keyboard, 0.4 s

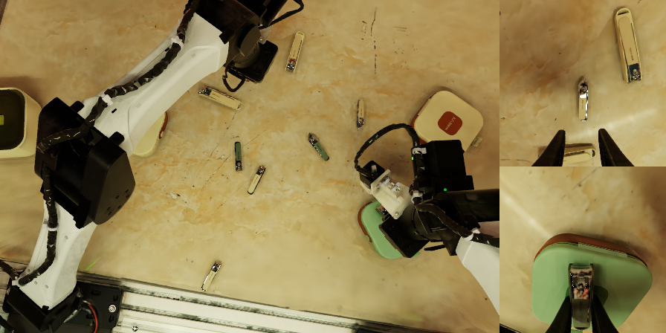R 260 724 29, 0 100 -2, 77 1 64, 17. L -2 703 323, 11 97 22, 87 1 -49, 31. Camera 767, 0 98 18, 100 0 0

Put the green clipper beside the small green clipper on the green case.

R> a1 x17
